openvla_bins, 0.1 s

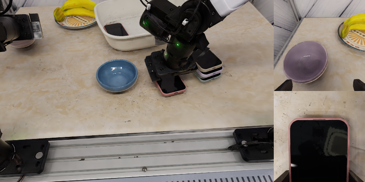R 85 -50 547, -8 35 93, 96 -23 17, 75. L -359 -200 569, -24 -37 90, 97 -13 20, 87. Camera 410, -2 -65 -76

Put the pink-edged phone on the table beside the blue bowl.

128 128 128 128 128 128 180 128 128 128 128 128 128 255
